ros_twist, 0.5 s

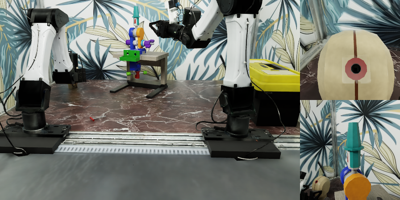R 428 -51 322, 60 78 20, 80 -61 -1, 44. L 507 372 77, 91 37 -20, 38 -93 0, 93. Camera -658 -73 354, 95 4 -32, 4 -100 0

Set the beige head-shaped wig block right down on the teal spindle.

right_twist: {linear: {x: 0.000, y: 0.000, z: 0.000}, angular: {x: 0.00, y: 0.00, z: 0.00}}
right_gripper: {position: 0.044}
left_twist: {linear: {x: 0.035, y: 0.013, z: -0.006}, angular: {x: 0.00, y: -0.01, z: 0.02}}
left_gripper: {position: 0.094}
